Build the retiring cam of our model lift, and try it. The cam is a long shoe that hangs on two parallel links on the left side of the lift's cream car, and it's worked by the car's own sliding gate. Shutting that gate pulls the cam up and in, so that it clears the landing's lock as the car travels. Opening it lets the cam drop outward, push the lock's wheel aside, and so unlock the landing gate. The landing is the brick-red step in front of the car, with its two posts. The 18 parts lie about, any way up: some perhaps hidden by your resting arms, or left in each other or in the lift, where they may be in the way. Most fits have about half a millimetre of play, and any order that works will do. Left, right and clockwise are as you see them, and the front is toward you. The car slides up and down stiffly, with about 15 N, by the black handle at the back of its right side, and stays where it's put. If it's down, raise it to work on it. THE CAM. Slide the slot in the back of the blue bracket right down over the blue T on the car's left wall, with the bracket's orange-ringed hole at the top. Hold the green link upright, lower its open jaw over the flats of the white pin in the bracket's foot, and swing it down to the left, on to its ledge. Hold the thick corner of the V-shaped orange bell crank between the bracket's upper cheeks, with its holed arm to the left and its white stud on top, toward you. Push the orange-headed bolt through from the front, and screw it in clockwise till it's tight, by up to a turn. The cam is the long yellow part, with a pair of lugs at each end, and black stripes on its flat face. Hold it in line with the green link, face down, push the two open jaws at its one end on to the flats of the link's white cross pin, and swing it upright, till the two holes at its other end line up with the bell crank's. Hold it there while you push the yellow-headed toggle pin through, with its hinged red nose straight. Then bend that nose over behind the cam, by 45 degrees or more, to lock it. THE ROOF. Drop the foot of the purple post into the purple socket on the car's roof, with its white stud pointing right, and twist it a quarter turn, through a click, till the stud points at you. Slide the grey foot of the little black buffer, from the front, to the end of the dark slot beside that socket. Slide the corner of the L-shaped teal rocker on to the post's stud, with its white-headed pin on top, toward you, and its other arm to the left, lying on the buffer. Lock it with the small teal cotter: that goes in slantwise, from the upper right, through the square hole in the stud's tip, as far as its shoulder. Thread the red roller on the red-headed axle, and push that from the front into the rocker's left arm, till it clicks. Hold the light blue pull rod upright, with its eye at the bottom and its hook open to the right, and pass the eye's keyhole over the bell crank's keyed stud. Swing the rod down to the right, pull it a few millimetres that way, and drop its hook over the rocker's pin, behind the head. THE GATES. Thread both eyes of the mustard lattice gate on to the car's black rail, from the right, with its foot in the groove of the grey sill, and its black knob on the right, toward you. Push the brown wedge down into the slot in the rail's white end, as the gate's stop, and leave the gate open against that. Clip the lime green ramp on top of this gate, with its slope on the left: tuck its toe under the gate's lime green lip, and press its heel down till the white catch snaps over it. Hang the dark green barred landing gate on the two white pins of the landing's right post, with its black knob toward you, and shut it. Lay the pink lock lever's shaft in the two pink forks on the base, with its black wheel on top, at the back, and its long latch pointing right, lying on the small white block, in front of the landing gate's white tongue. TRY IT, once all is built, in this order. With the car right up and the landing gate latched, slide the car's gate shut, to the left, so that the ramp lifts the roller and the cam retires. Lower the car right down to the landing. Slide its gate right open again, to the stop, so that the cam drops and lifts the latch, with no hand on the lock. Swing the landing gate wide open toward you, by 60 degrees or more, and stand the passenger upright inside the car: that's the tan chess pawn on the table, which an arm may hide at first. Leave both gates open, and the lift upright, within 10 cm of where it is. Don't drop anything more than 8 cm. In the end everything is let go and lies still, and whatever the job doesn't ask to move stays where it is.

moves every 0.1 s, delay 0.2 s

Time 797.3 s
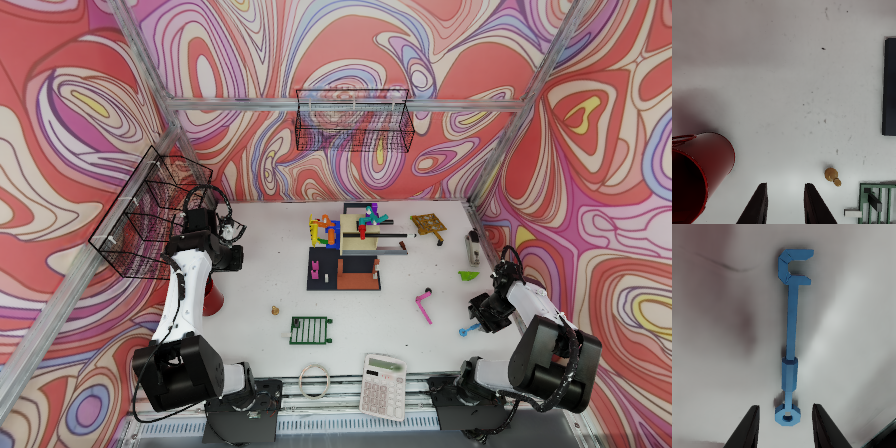C551 R611715326499600500541500409033 L427675357505591540600495501022

R500515498
R499515498
R499514497
R499515497
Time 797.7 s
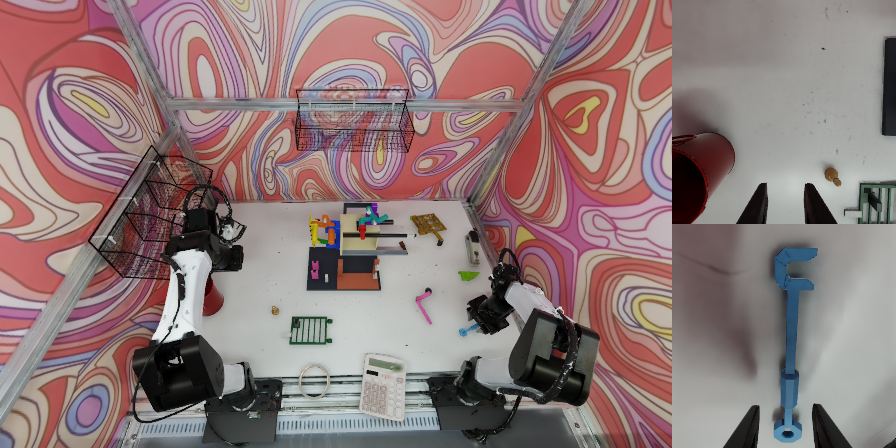C551 R611718326498600499540500408033 L427675357505591540600495501022

R499512497
R499509497
R499506497
R499506496
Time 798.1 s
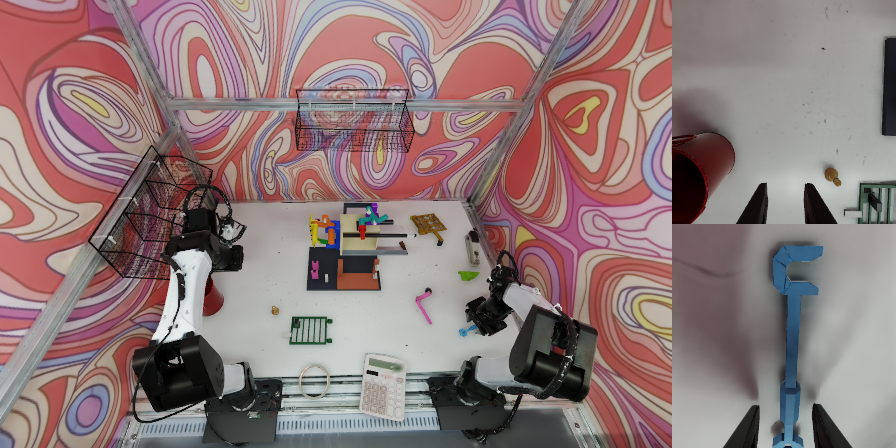C551 R611720326498600500540500408033 L427675357505591540600495501022

R499505496
R499503498
hold
hold
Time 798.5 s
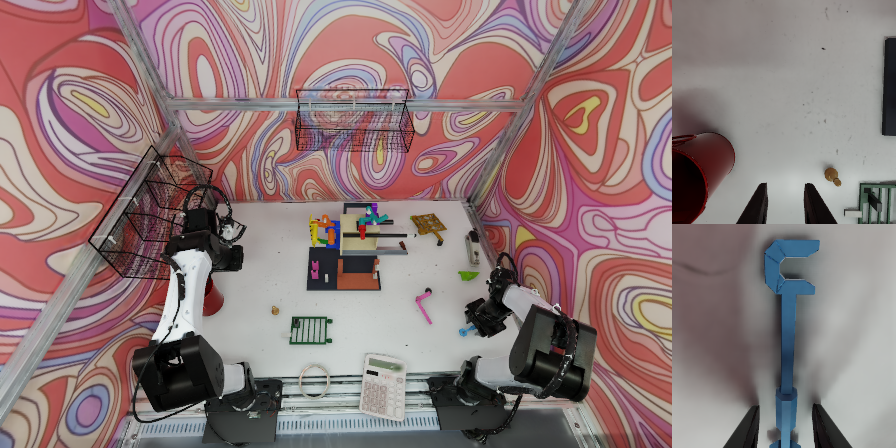C551 R611722325498600499540500408033 L427675357505591540600495501022

hold
hold
R499500499500500500466
R499500499500500500466
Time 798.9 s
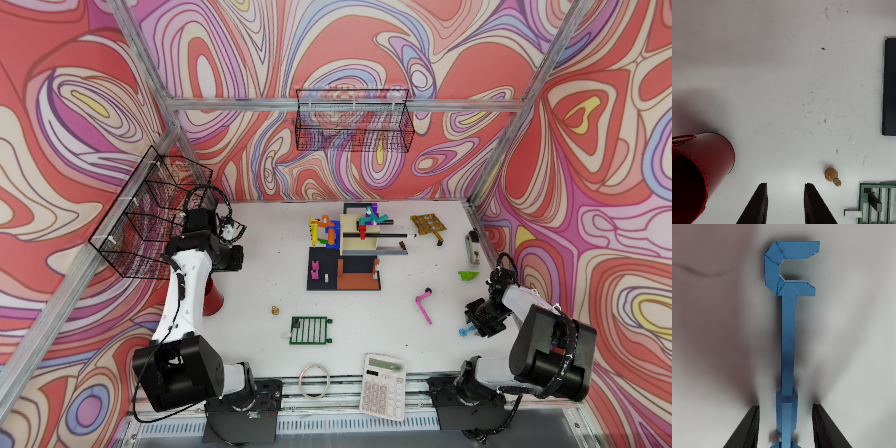C551 R611722325498600500539500408033 L427675357505591540600495501022

R500499499500500500487
R500499500500500500490
R500499500500500500490
R500499500500500500490
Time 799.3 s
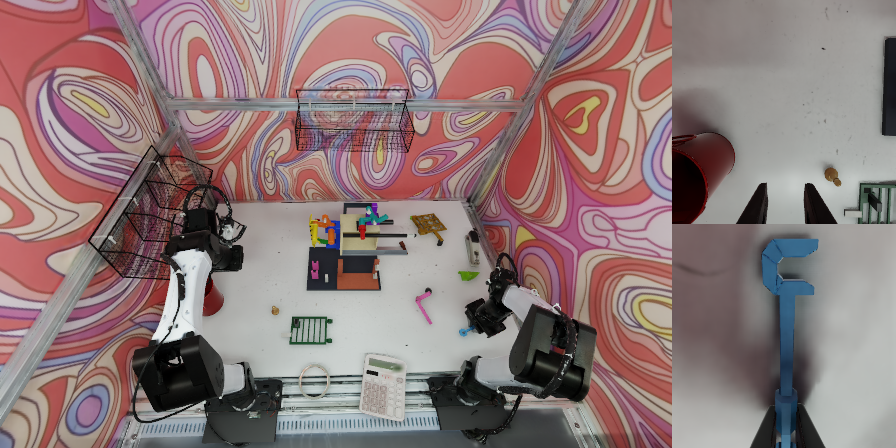C551 R611722325498600499539500408011 L427675357505591540600495501022

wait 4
R500488500
R500476500
R502470509503497498490
R505467520508495495490
R506471529511492492490
R506473535513488489490
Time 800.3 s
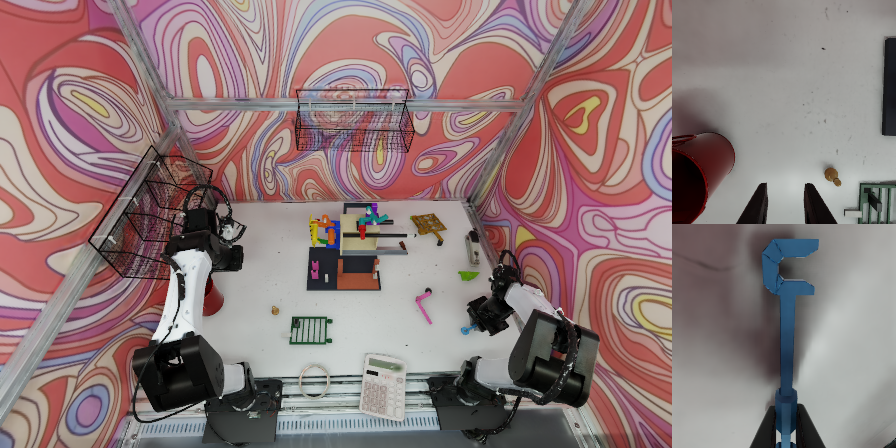C551 R611715327499600501539502408011 L427675357505591540600495501022

R506471542516486487490
R508467548519485485490
R508461553522485483490
R507456555523485483490
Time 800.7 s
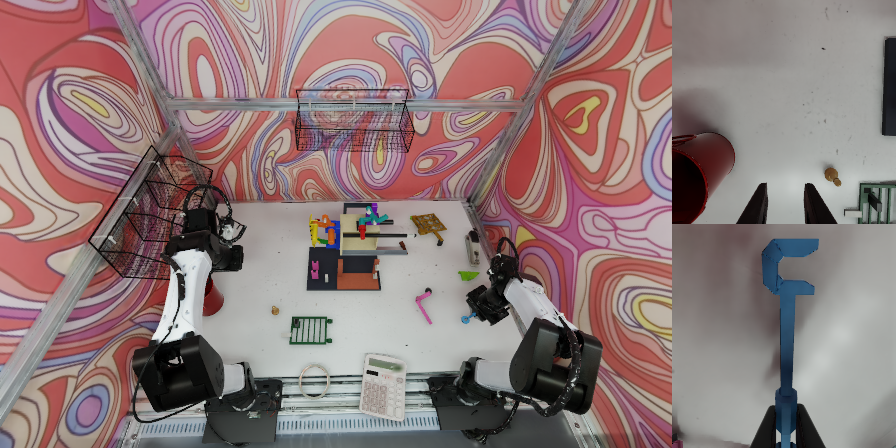C551 R610709335505599512550508414011 L427675357505591540600495501022

R503451556524485483490
R501448556525485483490
R496444554526485483490
R494441553527486483490
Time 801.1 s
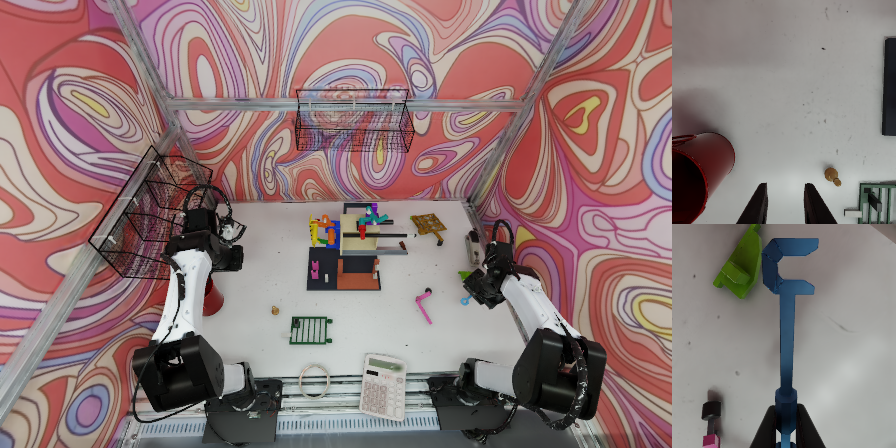C551 R609699349513594531564516425011 L427675357505591540600495501022

R490436551528486484490
R487432550528486484490
R483428547529487485490
R480425545530487486490
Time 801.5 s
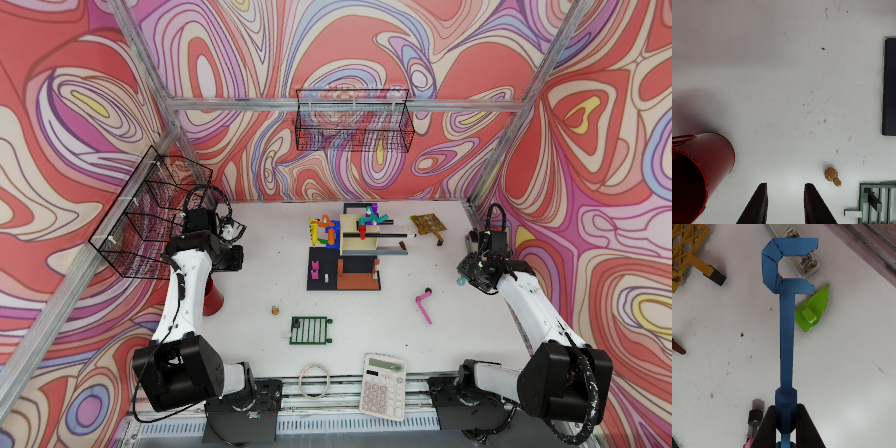C551 R605687361517584552576522439011 L427675357505591540600495501022

R476423541531487487490
R473420537531487488490
R482435528525492490490
R479432525526492491490
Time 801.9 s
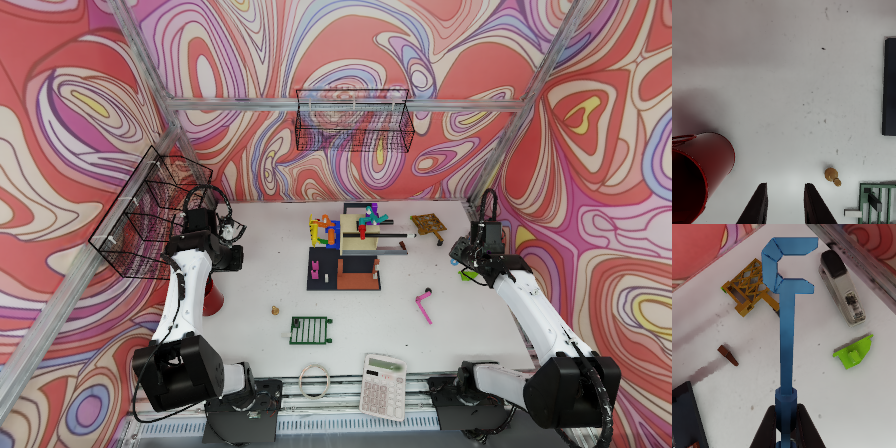C551 R595672371515570570587525457011 L427675357505591540600495501022

R475428523527491491490
R463418522530488491490
R474427518527492493490
R472425515527492494490
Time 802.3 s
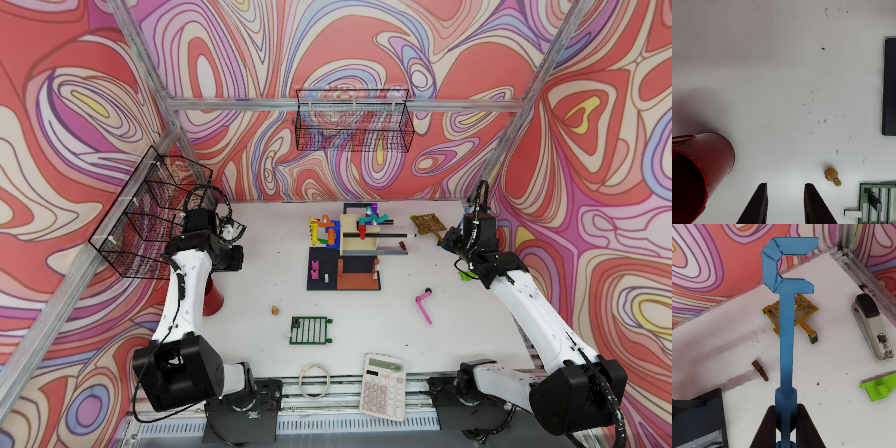C551 R586660376510557582593524472011 L427675357505591540600495501022

R468424511527492493490
R473434509524493495490
R468429509525493495490
R465428508526494494490
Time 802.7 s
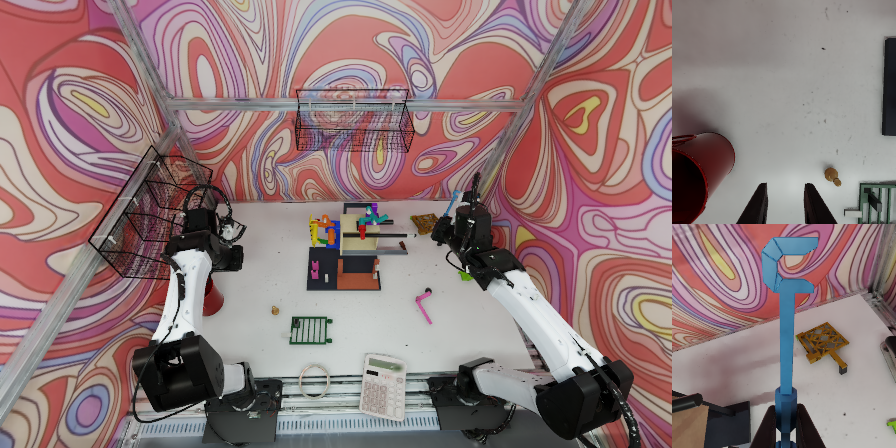C551 R574646378502542591597523488011 L427675357505591540600495501022

R454420507528493494490
R466435507523496496490
R467441507521499496490
R462442507521501495490
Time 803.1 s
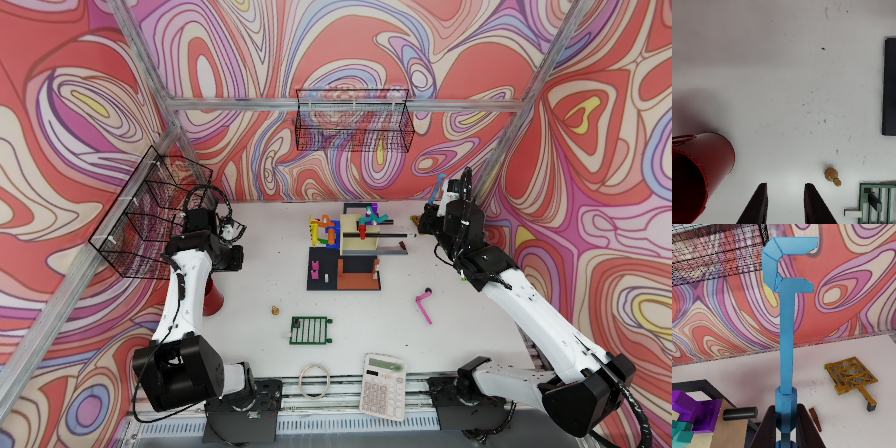C551 R560632379493526596598518502011 L427675357505591540600495501022

R454445507521501496490
R455450506520502497490
R464456505518505498490
R478461504515506500490
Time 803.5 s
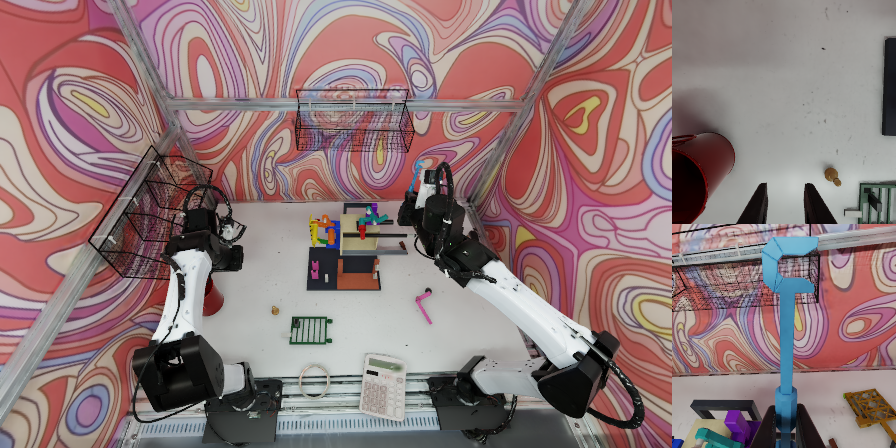C551 R545624381490515598599510508011 L427675357505591540600495501022

R477467502514506502490
R474473500512506502490
R464477500512505502490
R471479500510504502490
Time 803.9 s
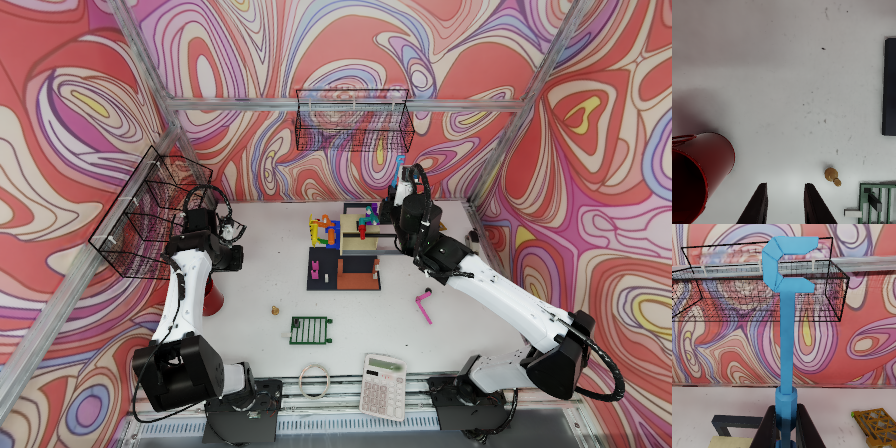C551 R535621382493509599600505506011 L427675357505591540600495501022

R474484499509505503490
R474487497509506504490
R467490495509505504490
R473490496508504504490
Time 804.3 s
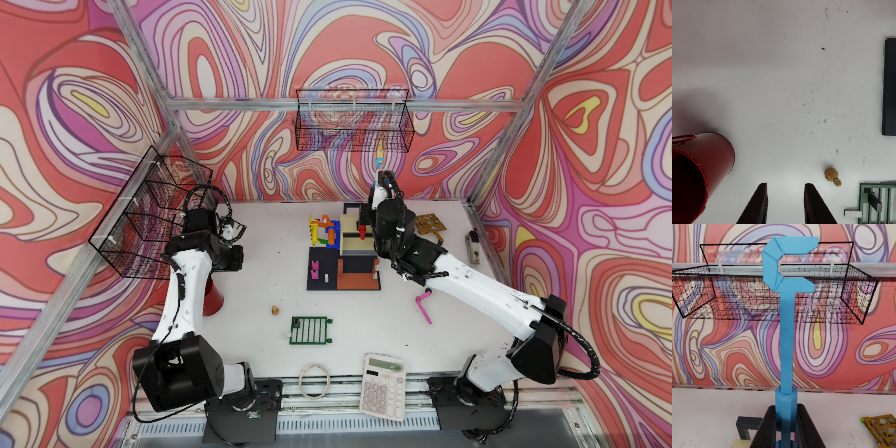C551 R524623381495506600600501505011 L427675357505591540600495501022

R475494495507504504490
R476494493507505505490
R469497490507505505490
R474497491506504505490
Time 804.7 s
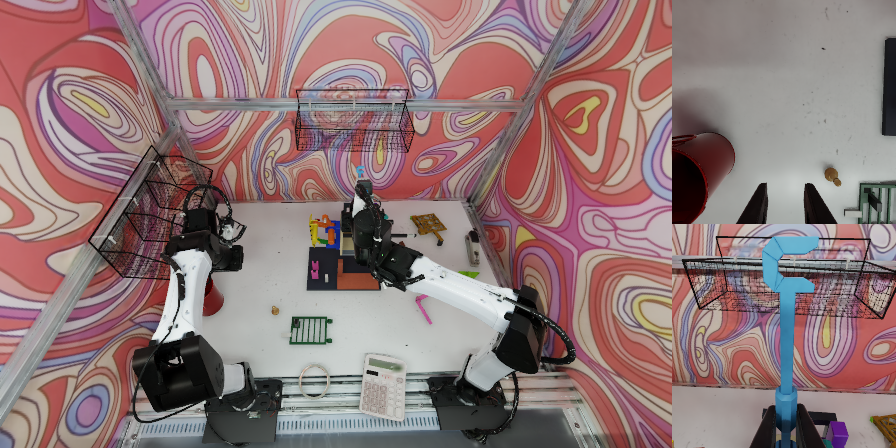C551 R514628380496504600600499504011 L427675357505591540600495501022

R476501491505504504490
R478502490505504505490
R477502489505504505490
R475505487505503505490
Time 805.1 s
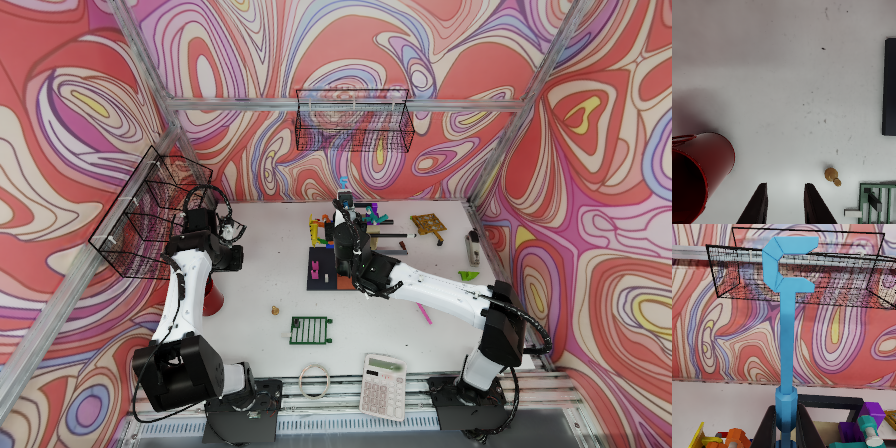C551 R505634376497503600600497503011 L427675357505591540600495501022

R477505487504503504490
R485498491504503505490
R488496492504503505490
R489495493504503506490
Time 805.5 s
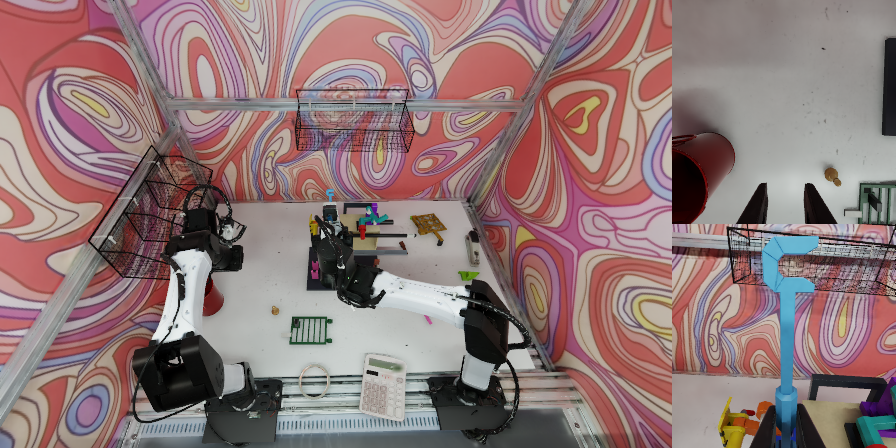C551 R497641372498503600600494503011 L427675357505591540600495501022

R491493495504503506490
R492497499504502505490
R494497503504502505490
R496497504504502505490
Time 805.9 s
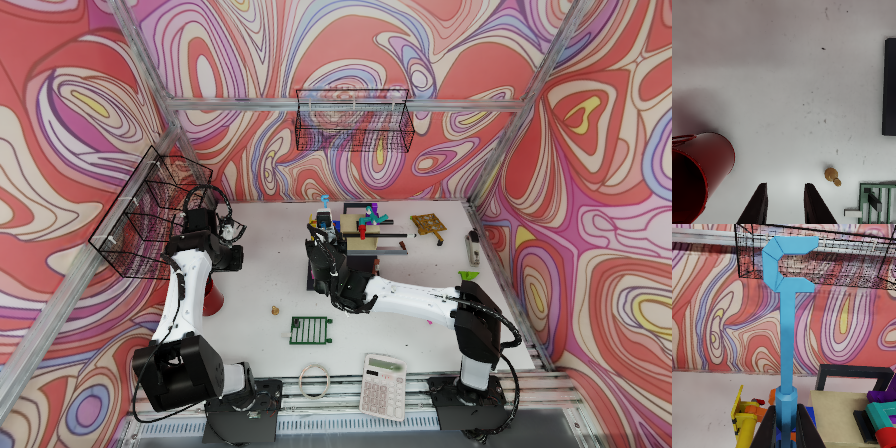C551 R494643371499502600600495501011 L427675357505591540600495501022

R497498506503502505490
R498498507503501505490
R499498507503501504490
R498499508503501505490
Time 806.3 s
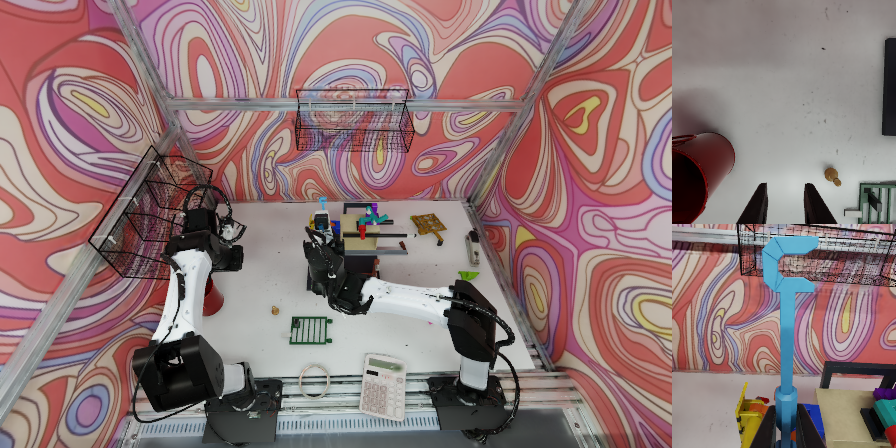C551 R493644371499502600600495501011 L427675357505591540600495501022

R498500508503501504490
R498500507503501504490
R497498505502500503490
R498496503502500503490
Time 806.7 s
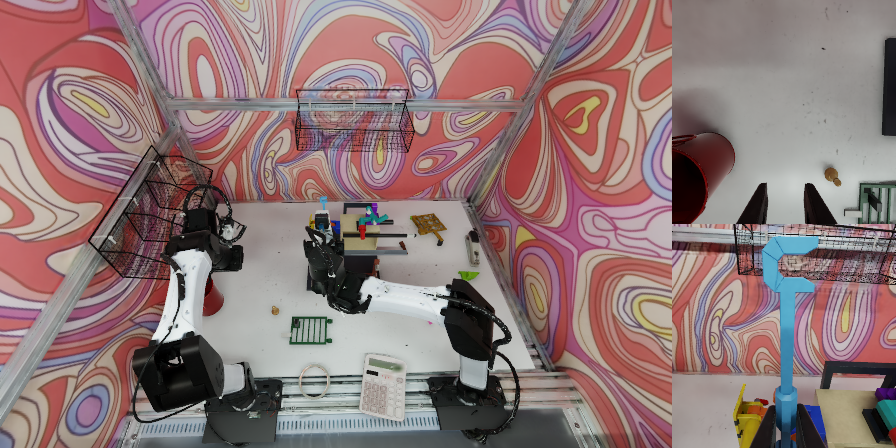C551 R494645373500501600600496500011 L427675357505591540600495501022

R498496503502500503490
R498496503502500503490
R498496503502500503490
R498496503502500503490
R498496502502500502490
R498495501
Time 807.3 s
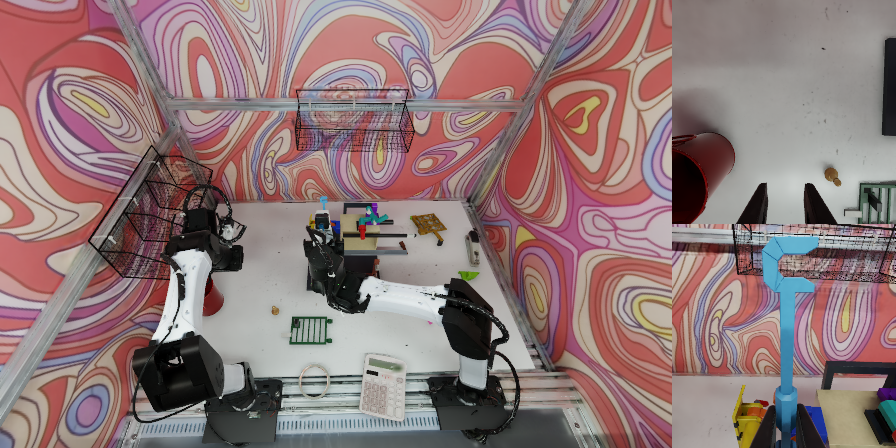C551 R493646373500500600600497500011 L427675357505591540600495501022

R499495500
R499495500
hold
hold
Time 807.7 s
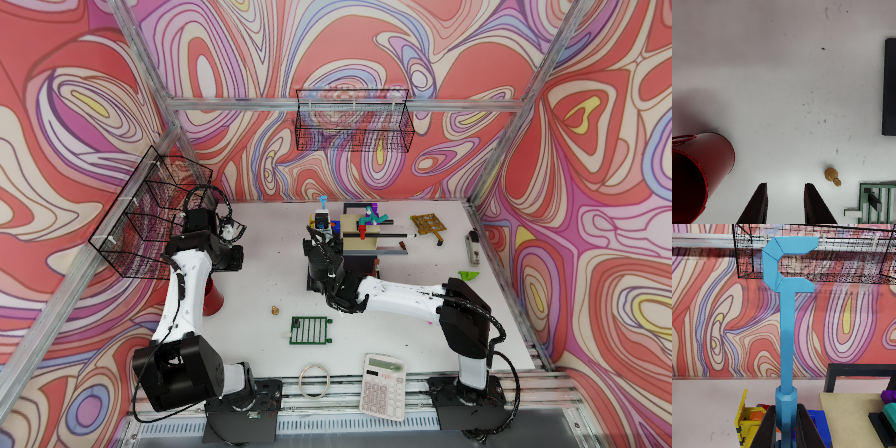C551 R493645374500499600600499500011 L427675357505591540600495501022

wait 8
R500502503
R501501506
R501501509499500500490
R501501510
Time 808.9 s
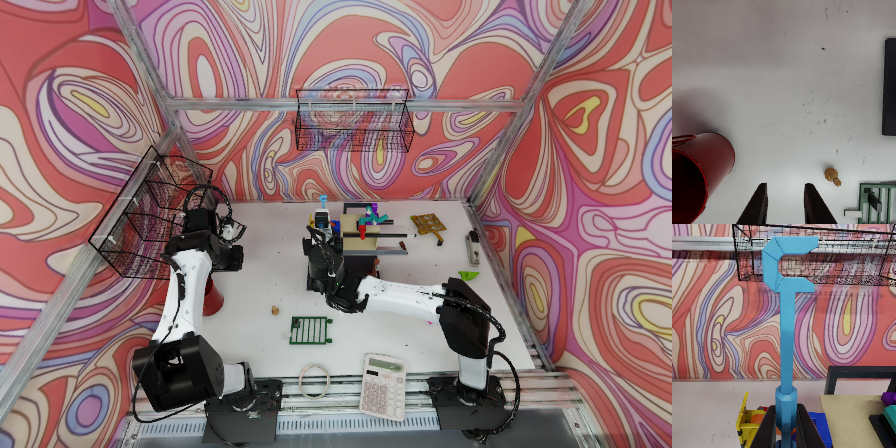C551 R493644374500499600600499500011 L427675357505591540600495501022

R501500510
R500501510498499501490
R500502507
R500502505
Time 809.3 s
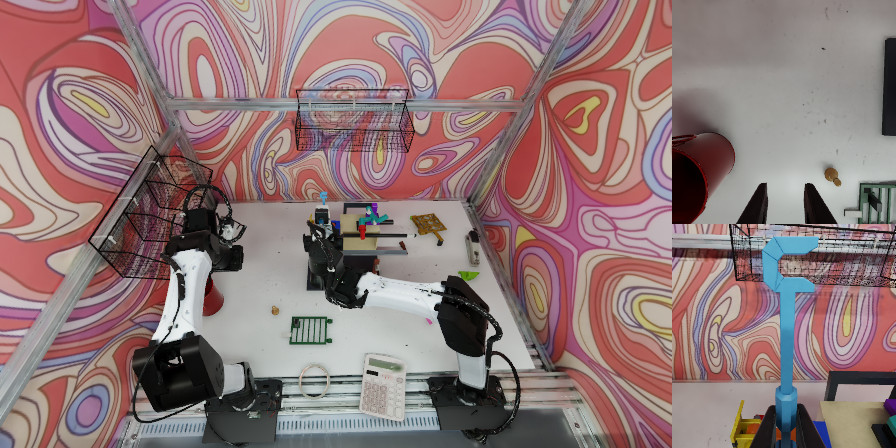C551 R493644377501500600600498499011 L427675357505591540600495501022

R500502502
hold
hold
hold
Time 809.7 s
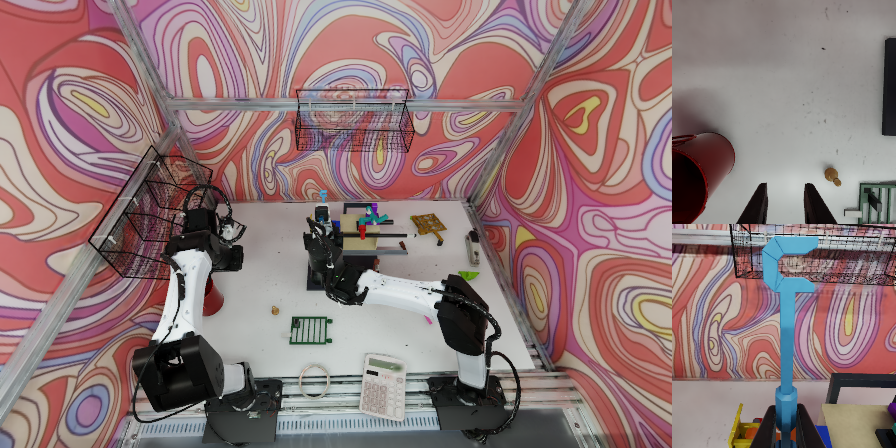C551 R493645378500501600600497500011 L427675357505591540600495501022

hold
hold
hold
hold
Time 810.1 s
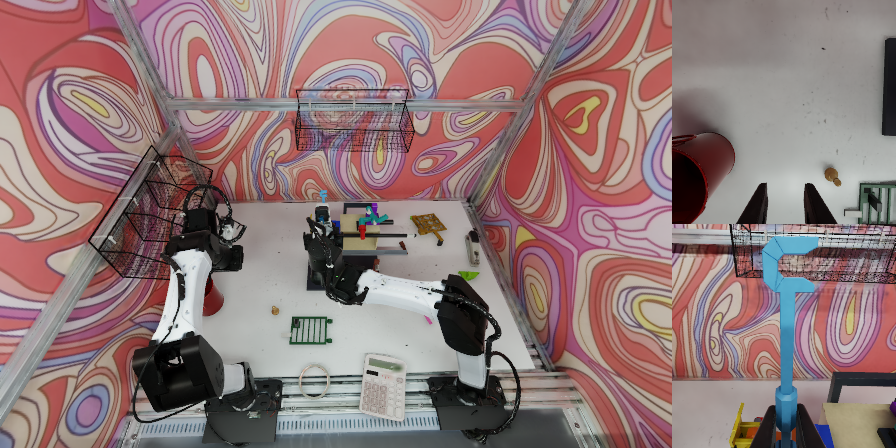C551 R493645378500501600600499500011 L427675357505591540600495501022

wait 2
R500498500
R500498500501500499490
R500498500
hold
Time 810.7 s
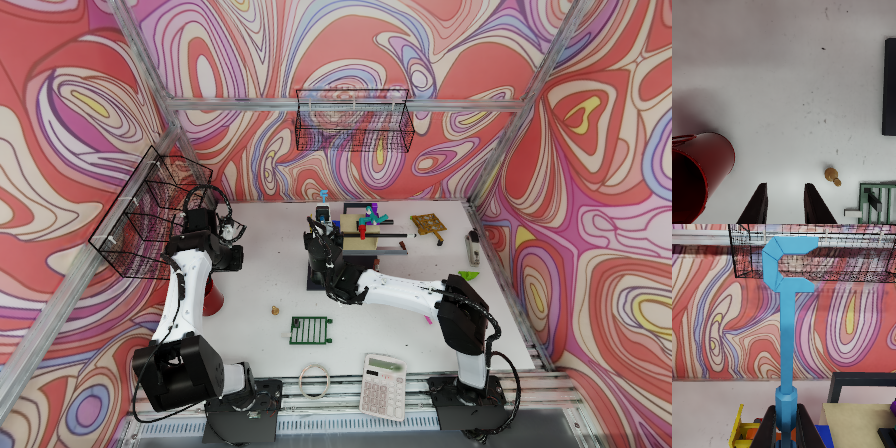C551 R493645378500501600600499500011 L427675357505591540600495501022

hold
hold
hold
hold
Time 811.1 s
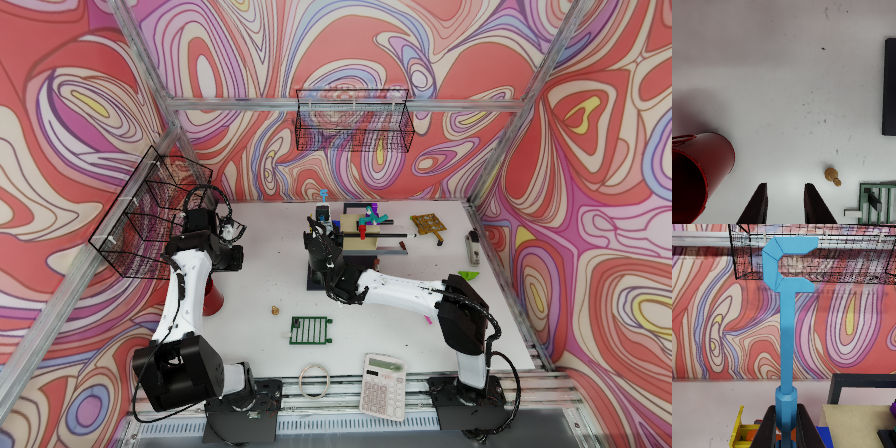C551 R493644378500500600600499500011 L427675357505591540600495501022

hold
hold
hold
R500502500
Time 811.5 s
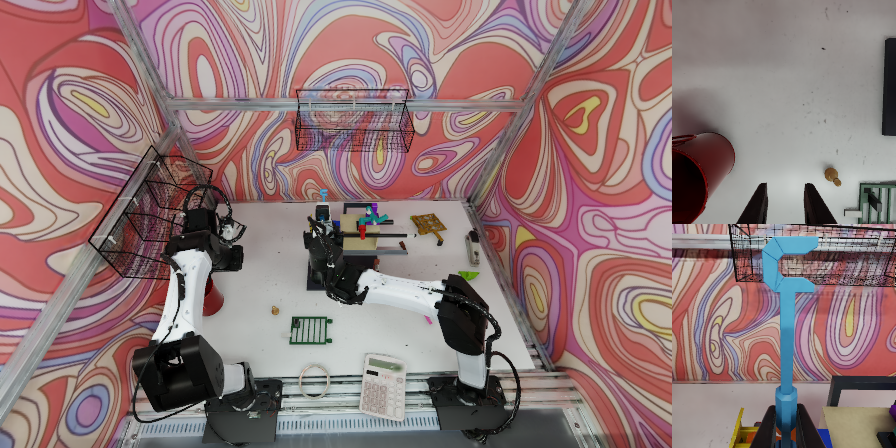C551 R493644378500500600600499500011 L427675357505591540600495501022

R500503500
R500504500
R500504500
R500504500
R500504500
R500504500
R500504500
R500503500
R500502500
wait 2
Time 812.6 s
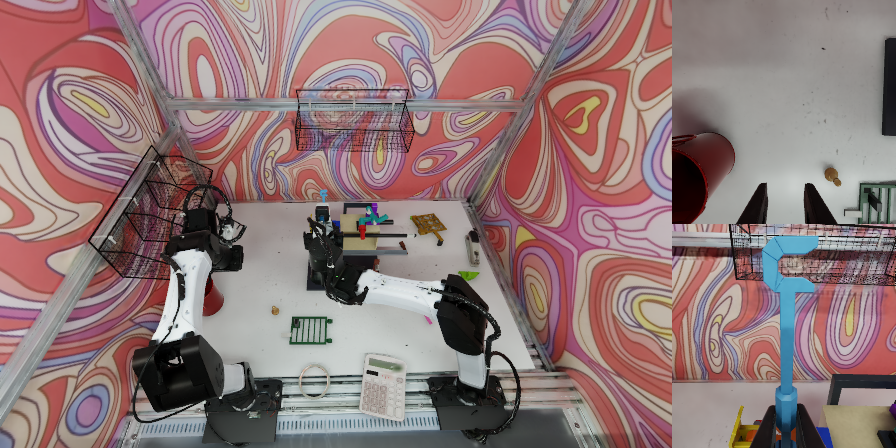C551 R493645378500500600600499500011 L427675357505591540600495501022

hold
R501500502499499501490
R501500504
R501500505
R501500505499498501490
R500499504
R501499503
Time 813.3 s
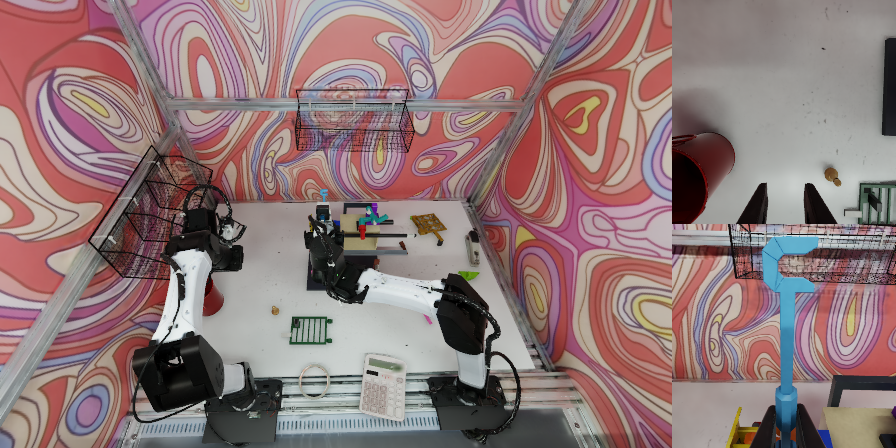C551 R493645380499500600600499501011 L427675357505591540600495501022

R501500502
R501499502
hold
hold
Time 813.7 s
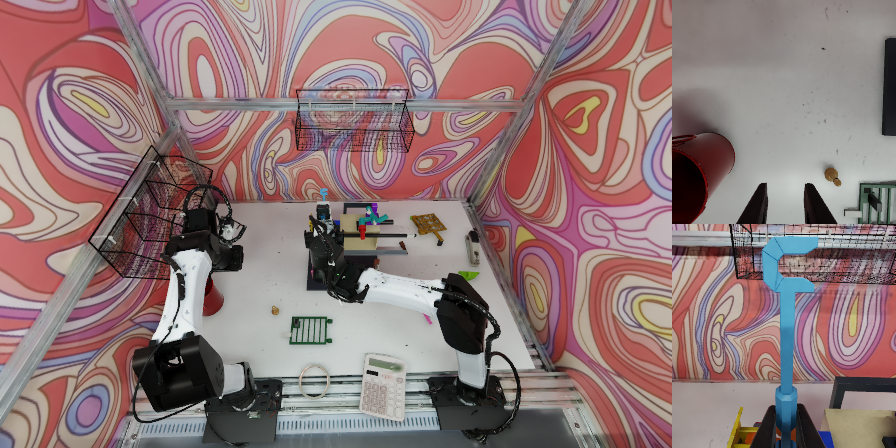C551 R493645380498500600600499502011 L427675357505591540600495501022

hold
hold
R501499504499500499490
R501499507499501499490
R501499509500502500490
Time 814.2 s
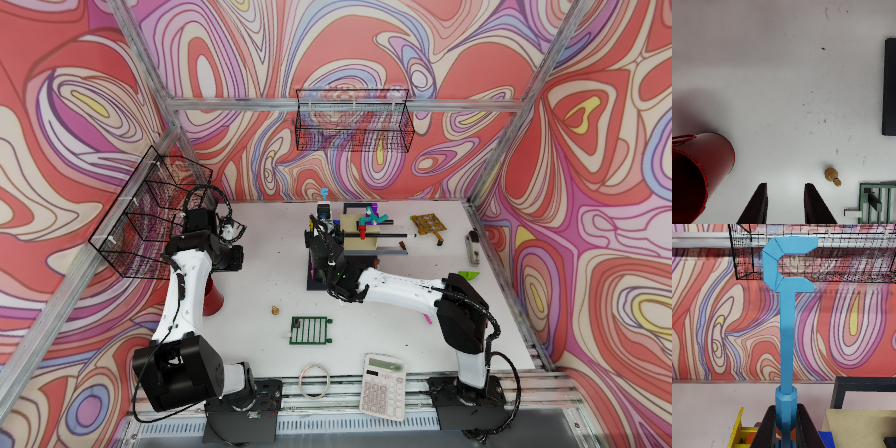C551 R493645380498501600600500502011 L427675357505591540600495501022

R501499510
R501500508
R499500503
hold
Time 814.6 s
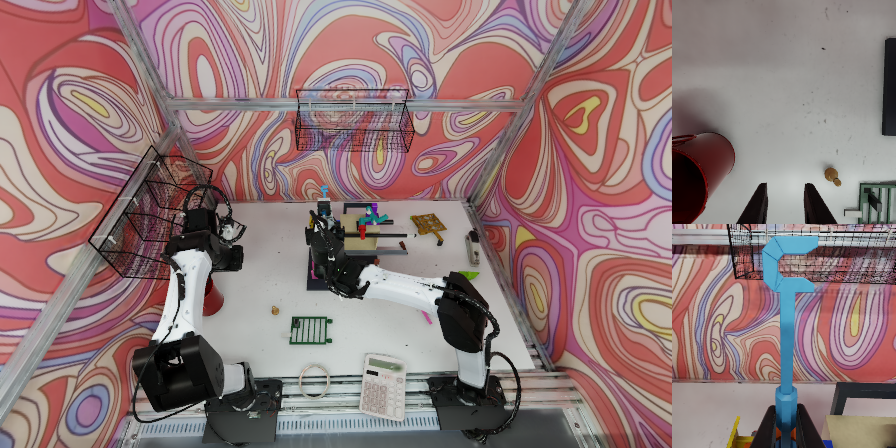C551 R493644383497502600600500503011 L427675357505591540600495501022

hold
hold
hold
hold
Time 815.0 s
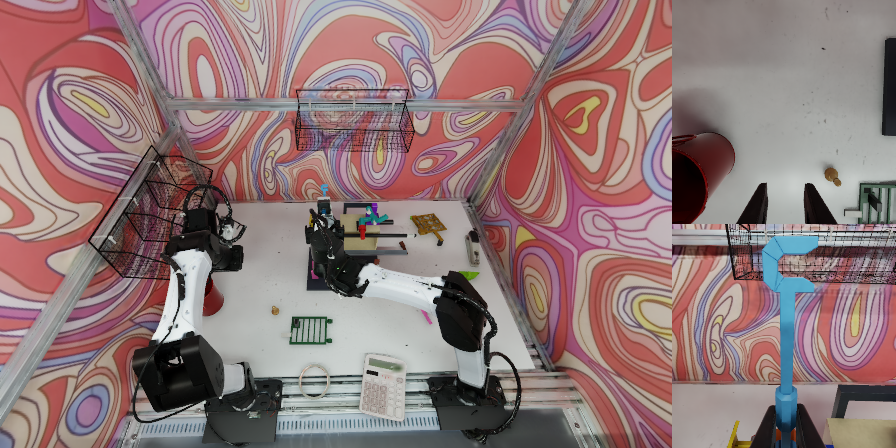C551 R493644383498501600600500502011 L427675357505591540600495501022

hold
hold
hold
hold
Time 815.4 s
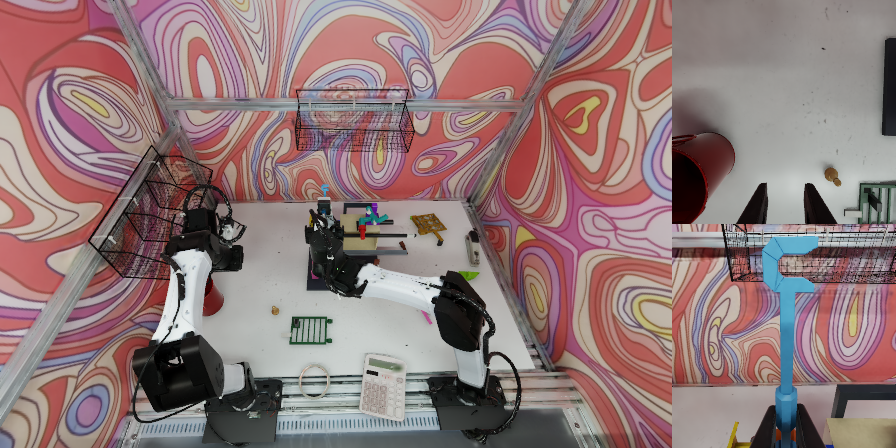C551 R493644383500501600600501500011 L427675357505591540600495501022

R502501499500500505490
R505501498500499512490
R507502498500499518490
R508502498500498523490
R509503497499498525490
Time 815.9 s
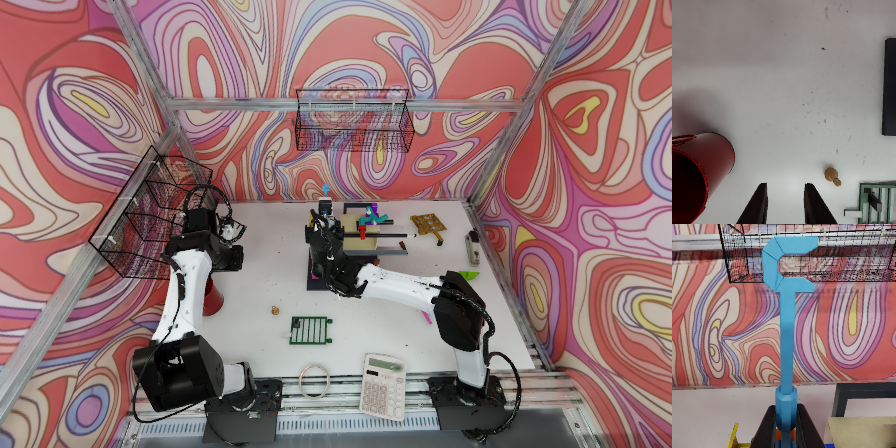C551 R494644383501500600600508499011 L427675357505591540600495501022

R510503498499497526490
R509504498499496526490
R509504498499496526490
R509505498499496525490
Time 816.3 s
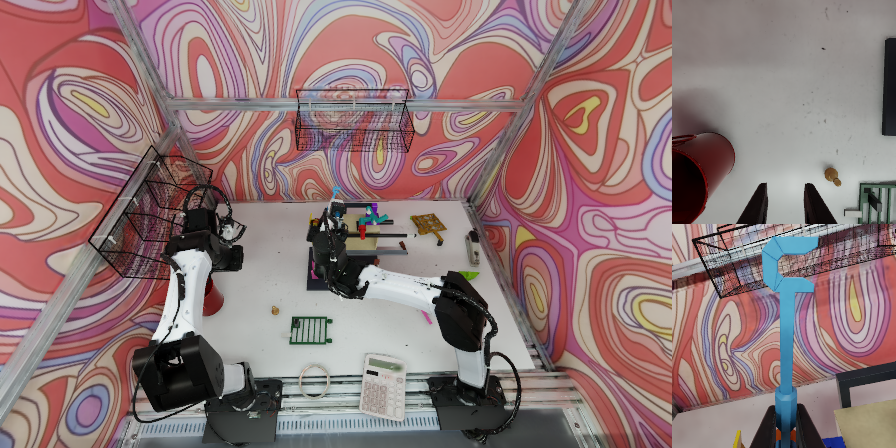C551 R496645383502499600595532498011 L427675357505591540600495501022

R510505498498496525490
R510505498498496524490
R511505498498496524490
R511505498499496524490
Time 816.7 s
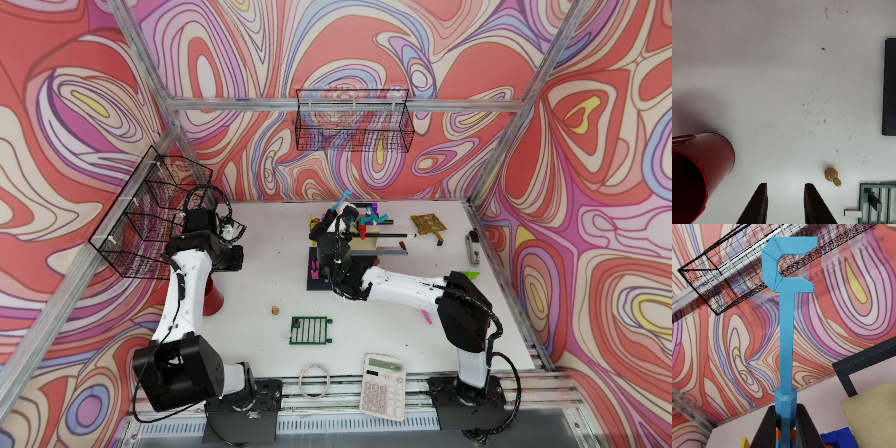C551 R499646383502500600584555499011 L427675357505591540600495501022

R512505498499497524490
R512505498499497524490
R513505498498498524490
R513505498498498524490
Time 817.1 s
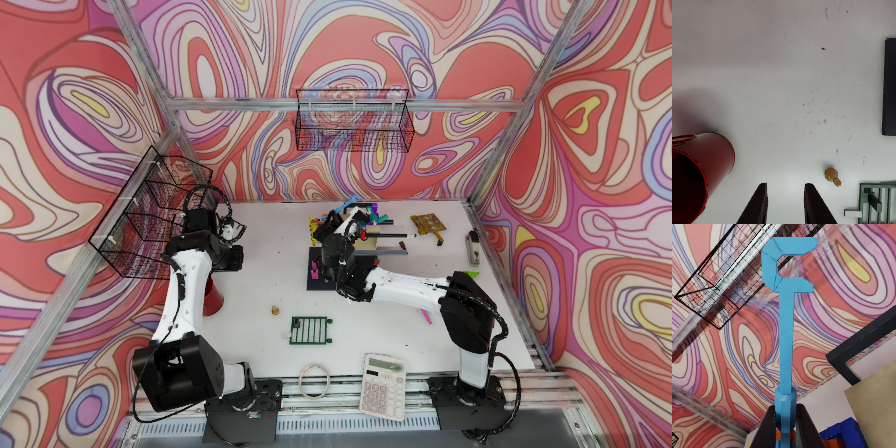C551 R500648383500499600568573500011 L427675357505591540600495501022

R513505498498498524490
R512503498499498517490
R510501498499499510490
R509499498499499504490
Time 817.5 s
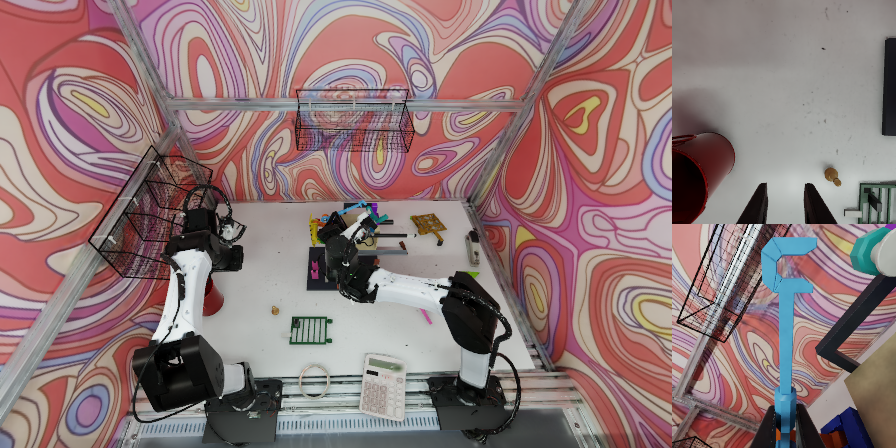C551 R502649383499500600549587501011 L427675357505591540600495501022

R508499498
R508498498
R508498498
R508498498
